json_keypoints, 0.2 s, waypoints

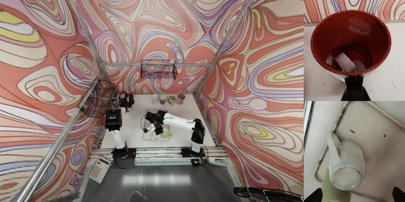R 174 29 148, 4 7 -100, 90 43 7, 92. L 527 342 86, 82 -1 -57, -1 -100 1, 16. Camera -121 71 903, 63 -1 -77, -1 -100 1
{"right": {"points": [168.5, 20.5, 268.1, 123.3, 5.0, 144.6, 224.3, 52.7, 152.3]}, "left": {"points": [428.0, 343.3, 154.3, 526.5, 323.9, 86.1, 526.8, 359.9, 85.8]}}

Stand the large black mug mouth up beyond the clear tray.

{"right": {"points": [164.3, 14.0, 263.3, 115.3, -8.1, 142.3, 216.7, 39.9, 144.4]}, "left": {"points": [428.0, 342.9, 153.5, 525.7, 331.9, 84.0, 525.8, 351.9, 83.8]}}
